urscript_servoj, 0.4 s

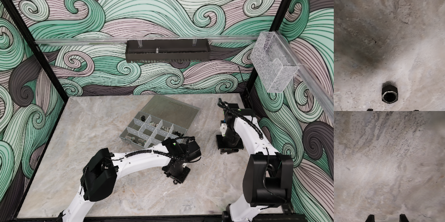R joints -2 92 72 -71 0 -1, 273 -317 117, 0 1 -100, -3 -100 -1, 26. L joints -64 128 106 -64 0 -28, 193 -104 51, 3 -7 -100, -59 -81 4, 40. Camera -131 -66 881, 65 0 -76, -2 -100 -2
servoj([-0.0321, 1.6015, 1.2554, -1.2446, -0.0049, -0.0165]) # right
rq_move(185) # right
servoj([-1.1103, 2.2343, 1.8463, -1.1098, 0.0053, -0.4924]) # left
rq_move(144) # left

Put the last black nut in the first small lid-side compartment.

rq_move(187) # right
servoj([-1.1178, 2.3169, 1.8450, -1.1098, 0.0032, -0.5027]) # left
rq_move(143) # left
